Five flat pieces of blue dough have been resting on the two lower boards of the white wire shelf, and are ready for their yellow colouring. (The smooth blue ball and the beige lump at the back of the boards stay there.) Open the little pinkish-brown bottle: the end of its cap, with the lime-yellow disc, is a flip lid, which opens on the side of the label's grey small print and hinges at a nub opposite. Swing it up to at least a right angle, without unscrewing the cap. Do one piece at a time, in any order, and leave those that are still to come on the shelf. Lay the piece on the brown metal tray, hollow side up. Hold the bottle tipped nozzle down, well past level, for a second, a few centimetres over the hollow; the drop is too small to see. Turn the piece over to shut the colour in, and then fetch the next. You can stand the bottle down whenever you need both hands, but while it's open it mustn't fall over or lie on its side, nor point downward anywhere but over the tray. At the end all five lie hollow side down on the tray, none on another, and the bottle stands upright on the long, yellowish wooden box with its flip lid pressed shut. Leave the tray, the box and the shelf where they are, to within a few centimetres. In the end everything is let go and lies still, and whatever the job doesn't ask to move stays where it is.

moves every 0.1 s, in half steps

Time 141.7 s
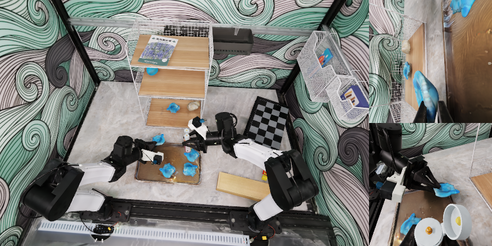C556 R498683352406532510517520596027 L466704359562546564494584446012

L498500502399428393490
L498500502394424391490
L498500502392424389490
L498500502392424389490
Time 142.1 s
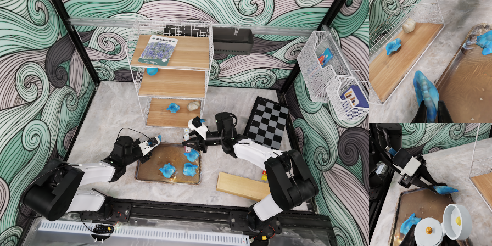C556 R498683352406532510517520596027 L466704359562545564557529424012

L498500502392424389490
L496500502392422389490
L496502502392422389490
L496502502392422389490
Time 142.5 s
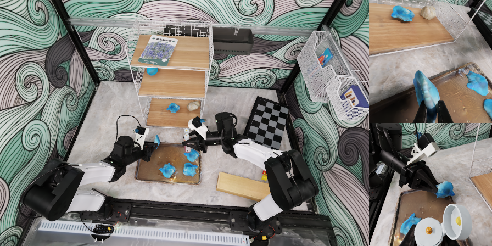C556 R498683352406532510517520596027 L466704359562545564578457454012

L496500502392422389490
L496502502392422391490
L518502493418454415490
L539504485444486438490
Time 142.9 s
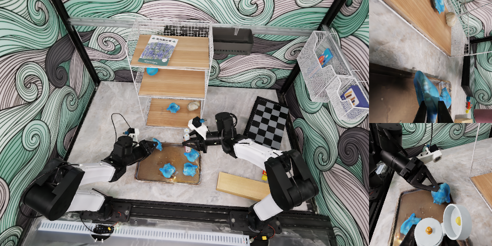C556 R498683352406532510517520596027 L467705359564546562552415509012

L559504476465510454490
L570498471479524459490
L576494471489530463490
L576496473496532464490
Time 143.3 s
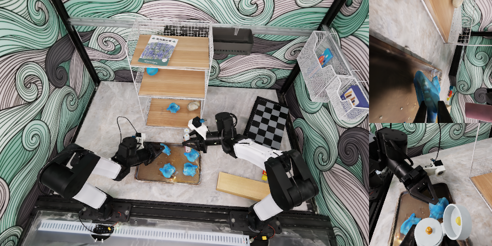C556 R498683352406532510517520596027 L476708355577541550536409519012

L555506480498524474490
L537516485501516484490
L520508493503510490515
L514506493504506496515
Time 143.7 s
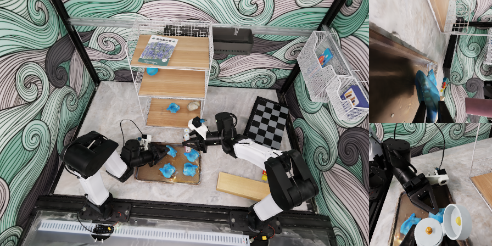C556 R498683352406532510517520596027 L481711353584533544528406518019

L508504493500504500512
L506498498
L504498498
L504498498
L498504496499502510500
